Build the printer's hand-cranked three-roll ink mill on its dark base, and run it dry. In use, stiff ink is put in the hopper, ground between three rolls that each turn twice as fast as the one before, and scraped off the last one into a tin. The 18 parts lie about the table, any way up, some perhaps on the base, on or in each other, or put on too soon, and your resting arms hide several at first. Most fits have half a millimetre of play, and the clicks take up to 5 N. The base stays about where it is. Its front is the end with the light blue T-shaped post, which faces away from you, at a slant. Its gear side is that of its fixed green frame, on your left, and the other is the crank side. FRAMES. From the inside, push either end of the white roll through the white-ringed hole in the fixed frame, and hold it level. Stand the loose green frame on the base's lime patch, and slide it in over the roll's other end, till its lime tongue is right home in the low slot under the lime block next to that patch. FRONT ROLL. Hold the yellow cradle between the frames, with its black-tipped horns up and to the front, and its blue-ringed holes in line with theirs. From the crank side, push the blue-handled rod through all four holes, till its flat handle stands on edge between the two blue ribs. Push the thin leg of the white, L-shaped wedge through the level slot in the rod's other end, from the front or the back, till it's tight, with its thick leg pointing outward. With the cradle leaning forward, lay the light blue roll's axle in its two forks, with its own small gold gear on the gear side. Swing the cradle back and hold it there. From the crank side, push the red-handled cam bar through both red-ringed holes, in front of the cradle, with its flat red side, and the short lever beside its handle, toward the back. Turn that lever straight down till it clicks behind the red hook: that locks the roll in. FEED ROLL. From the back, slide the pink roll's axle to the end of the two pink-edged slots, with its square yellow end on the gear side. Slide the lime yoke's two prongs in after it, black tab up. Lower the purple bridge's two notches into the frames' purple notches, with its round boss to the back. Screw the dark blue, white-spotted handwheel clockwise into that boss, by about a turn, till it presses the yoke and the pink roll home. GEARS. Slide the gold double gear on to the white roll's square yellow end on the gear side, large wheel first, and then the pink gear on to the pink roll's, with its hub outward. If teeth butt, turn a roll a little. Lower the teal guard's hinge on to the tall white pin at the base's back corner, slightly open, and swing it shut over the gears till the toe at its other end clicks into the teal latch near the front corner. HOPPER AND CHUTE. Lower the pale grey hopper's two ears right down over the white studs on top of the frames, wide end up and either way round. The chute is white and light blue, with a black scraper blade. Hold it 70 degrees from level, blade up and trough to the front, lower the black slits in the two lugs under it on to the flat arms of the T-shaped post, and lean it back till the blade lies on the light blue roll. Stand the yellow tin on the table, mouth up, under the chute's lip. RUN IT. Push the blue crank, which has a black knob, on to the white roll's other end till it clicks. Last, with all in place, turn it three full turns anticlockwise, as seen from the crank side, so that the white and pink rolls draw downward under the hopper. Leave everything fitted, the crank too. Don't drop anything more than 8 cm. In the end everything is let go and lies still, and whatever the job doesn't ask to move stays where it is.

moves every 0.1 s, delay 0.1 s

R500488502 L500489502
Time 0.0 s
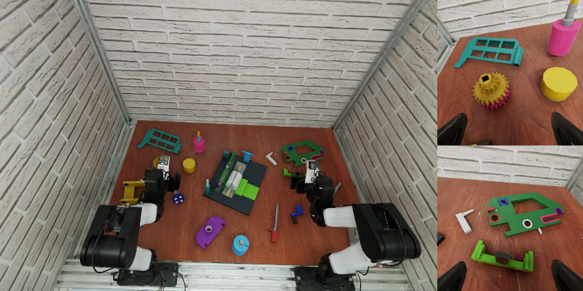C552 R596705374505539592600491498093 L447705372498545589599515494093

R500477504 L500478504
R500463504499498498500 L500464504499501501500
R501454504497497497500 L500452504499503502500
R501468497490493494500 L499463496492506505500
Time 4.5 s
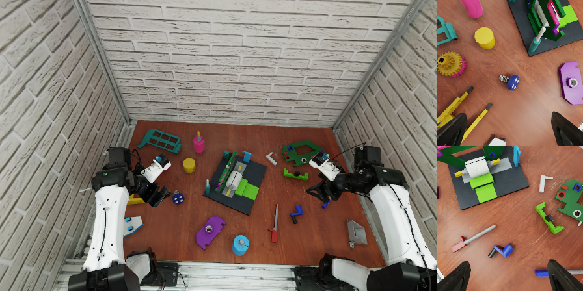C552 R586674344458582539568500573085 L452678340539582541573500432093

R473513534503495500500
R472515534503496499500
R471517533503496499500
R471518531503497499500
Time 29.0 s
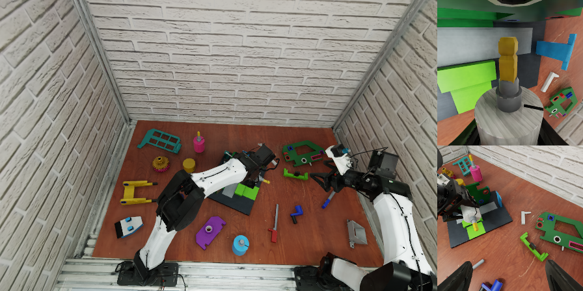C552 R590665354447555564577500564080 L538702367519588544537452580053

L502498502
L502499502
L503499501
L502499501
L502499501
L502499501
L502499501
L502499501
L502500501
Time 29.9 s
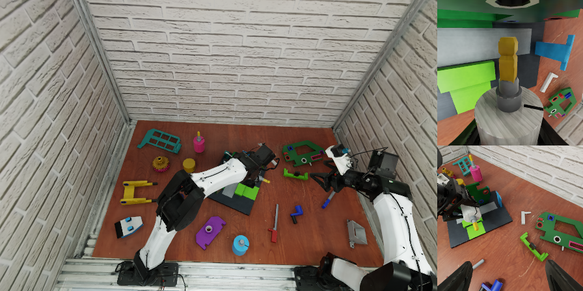C552 R590665354447555564577500564080 L538701367519588544537452580053

hold
hold
hold
hold
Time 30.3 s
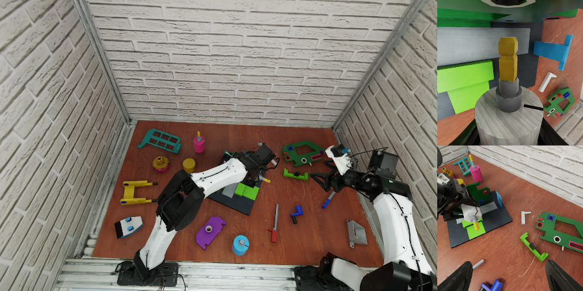C552 R590665354447555564577500564080 L538701367520587545536451579053

hold
L498501500
L497500501
L495500502
L493500503
L490500503500500499490
L488500504
L488502504
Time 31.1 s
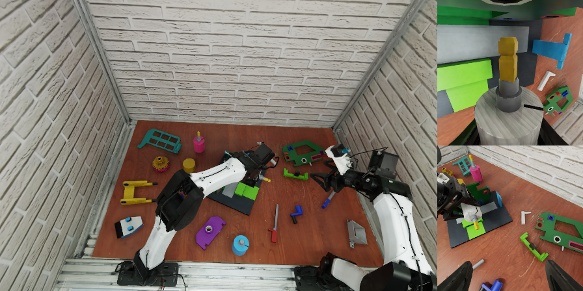C552 R590665354447555564577500564080 L538700368522587544535451579053

L488504504
L488506503500499504490
L488507502500499504490
L487507503500499504490
L487507503500499504490
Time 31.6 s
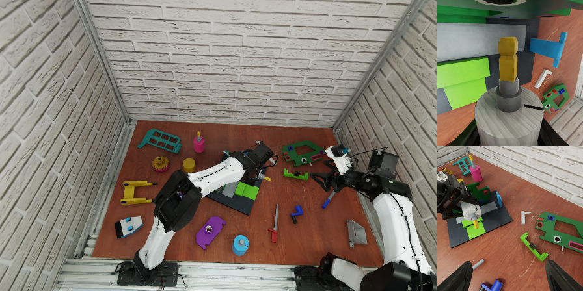C552 R590665354447555564577500564080 L538699368524586544534450579053

L488507502500499504490
L488507502500499504490
L488507502499499504490
L488507503499498505490
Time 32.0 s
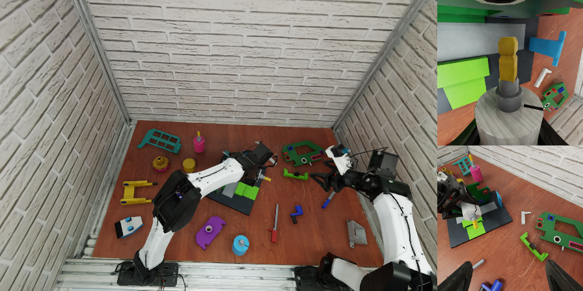C552 R590665354447555564577500564080 L538699368525586545535449578053

L488507503499498505490
L488507503499498505490
L489507503499498505490
L489507503499498504490
L490506503499498504490
L490506503499498504490
L490506503499498504490
L490506503499498504490
L490506504499498504490
L490506504499498504490
L490506504499498504490
L490506504499498504490
L490506503499498504490
L490506504499498504490
L490506504500498504490
L490506503499498504490
L490506504499498504490
L490506503499498504490
L490506504500498504490
L490506504499498504490
L490506504499498504490
L490506503499498504490
L490506504499498504490
L490506504500498504490
L490506503499498504490
L490506504499498504490
L490506503499498504490
L490506504499498504490
L490502503499498504490
L490498502499498505490
L489496503499498505490
L487494504499498505490
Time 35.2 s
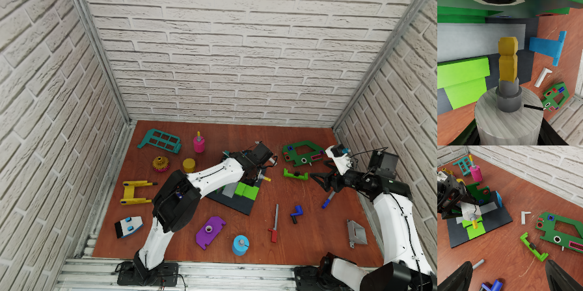C552 R590665354447555564577500564080 L537699368523586544536450579053

L495494502
L503493498
L504492499
L505492500
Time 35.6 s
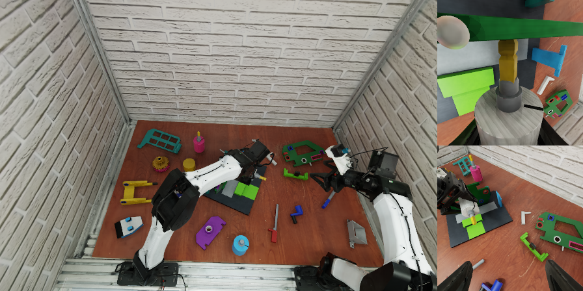C552 R590665354447555564577500564080 L534700369520588543536452580053

L505492500
L505492500
L504494500
L504497499
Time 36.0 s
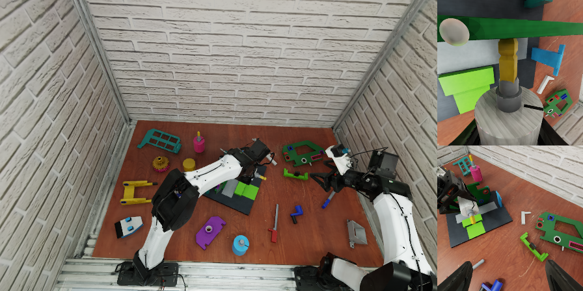C552 R590665354447555564577500564080 L534698369520588543537453580053

L503499499
L503499499
L503500500
L503500500
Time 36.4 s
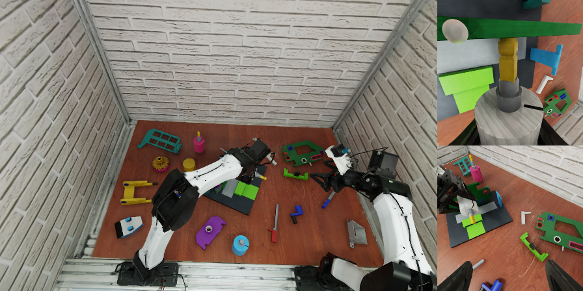C552 R590665354447555564577500564080 L534698369519588544537452580053

L503500499
L503501499
L503501499
L503501499
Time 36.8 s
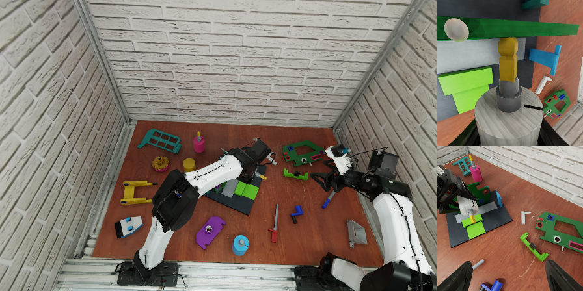C552 R590665354447555564577500564080 L534697369519588544536452580053

L503501499
L503501499
L504503500
L505506500500501498490
L505508500
L504510500
L503513498
L503516496
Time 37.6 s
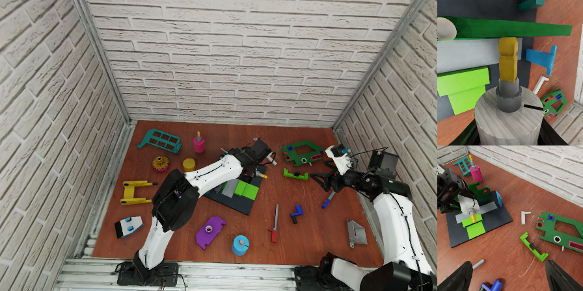C552 R590665354447555564577500564080 L534697370519586546535450579053

L502515496497502499490
L502514495497502499490
L502513495497502500490
L502513495497502500490
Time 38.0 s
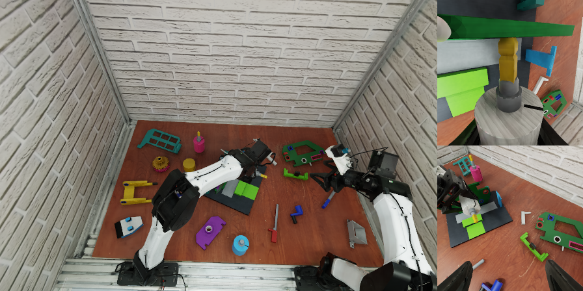C552 R590665354447555564577500564080 L534698370520586547535449578053

L502512494497502500490
L502512494497502500490
L502511495497502500490
L502509495497502500490
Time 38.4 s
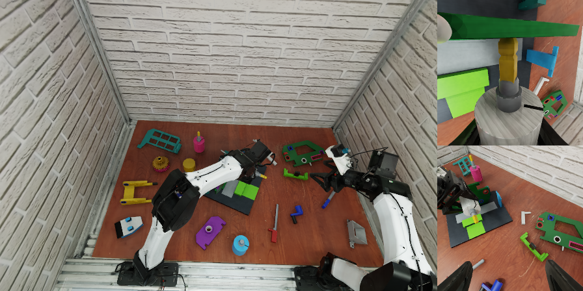C552 R590665354447555564577500564080 L534699370520586547535449578053

L502507496497501499490
L502503496
L503500497
L503498499
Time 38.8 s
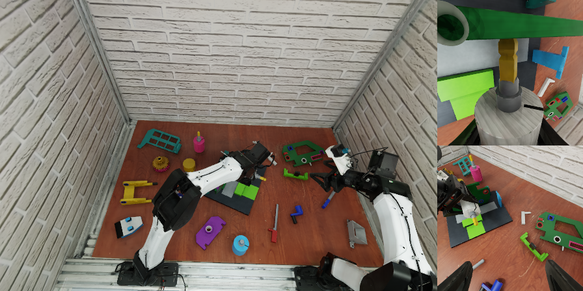C552 R590665354447555564577500564080 L534701369519587545536451579053

L502498500
L501498500
L501498500
L501498501
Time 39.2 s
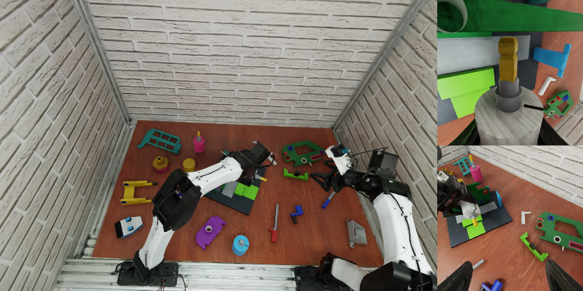C552 R590665354447555564577500564080 L535701369520587544536451580053

L500498501
L500498501
L500498501
L500498501
L501498501
L500498501
L501498501
L501498501
L500498501
L501498501
L500498501
L500498501
hold
L501498501
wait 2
L500498502
L499497503
L497497503
L496498503
L495499502
L495499501
L496499500
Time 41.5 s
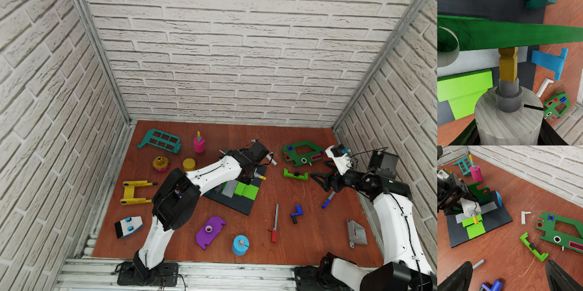C552 R590665354447555564577500564080 L534701370520587544534451580053

L496499500
L496499500
L496499500
L496499500
L496499500
L496499499
L496499500
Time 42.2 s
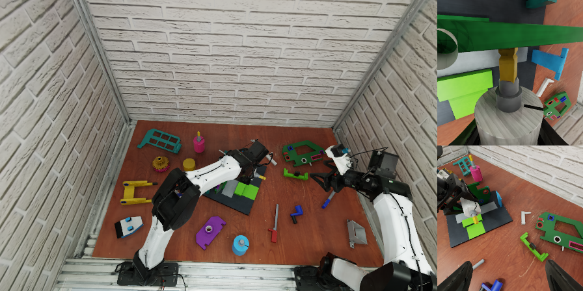C552 R590665354447555564577500564080 L534701370521587544535451580053

L497499500
L497500500
L497500501
L497500501
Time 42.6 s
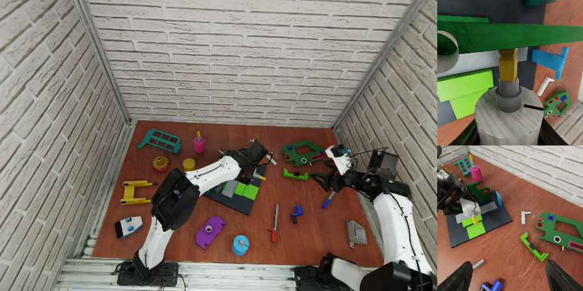C552 R590665354447555564577500564080 L534701370522587544536451580053

L497500501
L497500501
L497500501
L498500501
L498500501
L498500501
L498500501
L493500502501500501490
L489500504
L486501506
L489501506
L500500499500503499490
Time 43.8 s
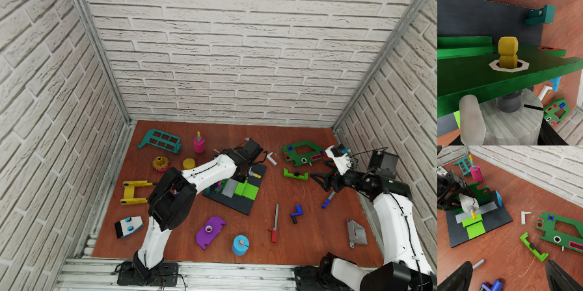C552 R590665354447555564577500564080 L528701372518587545534451580053

L503500498500504498490
L503500497500504498490
L506499497500504497490
L503499498499503498490
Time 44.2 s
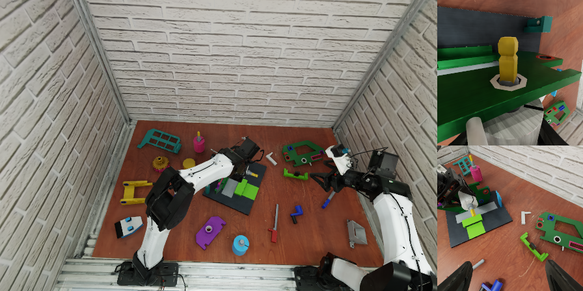C552 R590665354447555564577500564080 L526701373518587546535451580053

L501500499499502498490
L501500499499502498490
hold
hold
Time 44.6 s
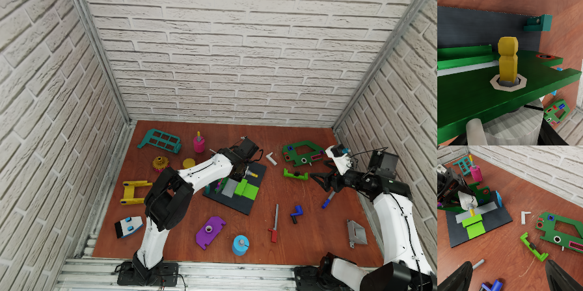C552 R590665354447555564577500564080 L526701373519587545536451579053

hold
hold
R505494500498503501500
R510487501495505502500
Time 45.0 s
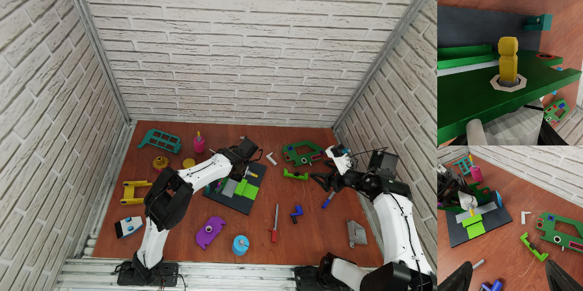C552 R590665354447555564577500564080 L526701373520587545536451579053

R514480509491511504491
R515474517488515506491
R515476521485519507495
R515480522483522507500
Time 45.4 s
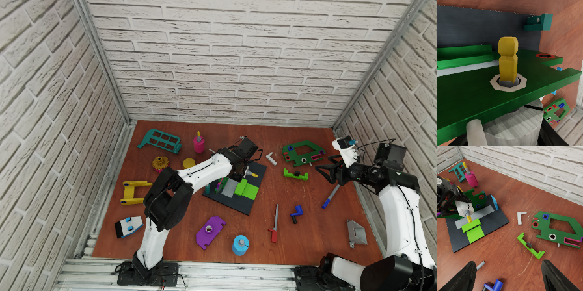C552 R594658358450556566582507557072 L526701373520587545536451579053

R514483523482524507500
R513484523483525507500
R514486524484526507500
R515489523484527507500
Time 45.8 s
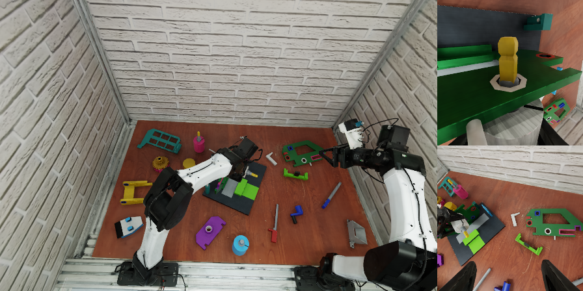C552 R597651366458562566590521538072 L526701373521587545536451579053

R515493524485527508500
R515497524485528507500
R514502524486528507500
R513505524486528507500
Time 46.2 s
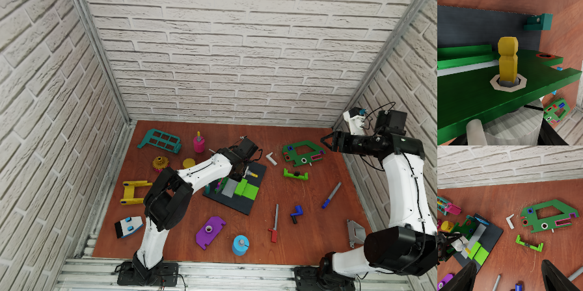C552 R600649374467568565594532513072 L526701373521587545536451579053

R514510524487528507500
R515513525487528506500
R514518525488528505500
R513521525488528504500
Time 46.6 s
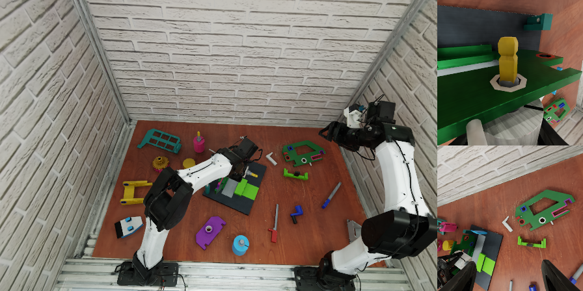C552 R602653382476575562591540486072 L526701373521587545536451579053

R513525524489528504500
R513527525489528503500
R514532524490528502500
R513534524490528501500
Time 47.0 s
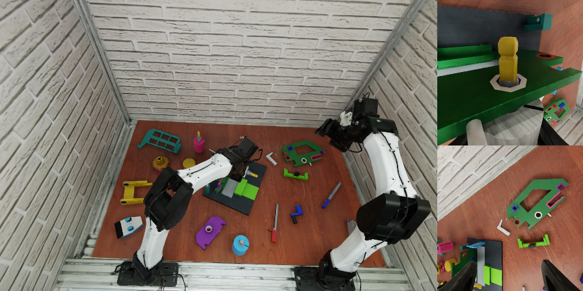C552 R603663388484582555581542460072 L526701373521587545536451579053

R511523518494521500500
R511523518495521499500
R511524518496521498500
R510522517497518497500
